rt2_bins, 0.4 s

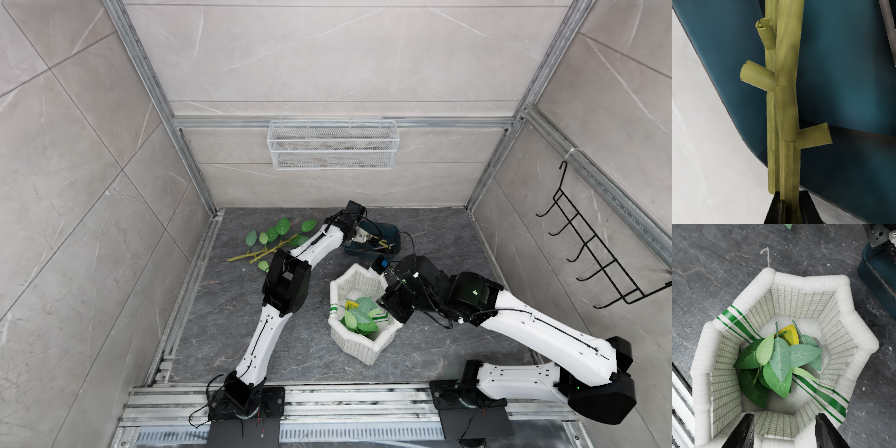R 184 -68 249, 41 44 -80, 72 -69 -1, 37. L 546 -2 93, 65 -10 -75, -65 43 -62, 9. Camera -127 77 902, 65 -3 -76, -4 -100 1

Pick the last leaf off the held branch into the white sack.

0 128 128 128 128 128 128 150 130 125 125 132 127 131 255
